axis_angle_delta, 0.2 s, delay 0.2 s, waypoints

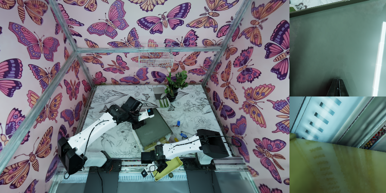R -5 -30 24, -4 -1 -100, 81 59 -3, 24. L 193 50 223, 13 -57 -81, -98 -22 0, 0. Camera -153 47 902, 64 0 -77, -1 -100 -1

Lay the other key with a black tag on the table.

right position: 0.0 0.9 1.0; rotation: 1.00 0.00 -0.08 1.5; gripper: 2.0
left position: 0.1 0.1 -0.4; rotation: 0.88 0.46 -0.11 1.0
